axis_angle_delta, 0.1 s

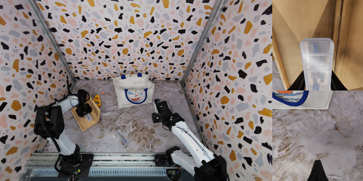R 251 -219 154, 56 11 -82, 21 -98 0, 0. L 314 317 46, 8 6 -100, 64 -77 0, 40. Camera -148 -63 884, 65 -1 -76, 0 -100 2

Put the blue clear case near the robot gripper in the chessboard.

right rotation: 0.32 -0.95 -0.03 0.1
left position: 0.4 -0.2 -1.4; rotation: 0.26 -0.93 -0.26 1.8; gripper: 3.4
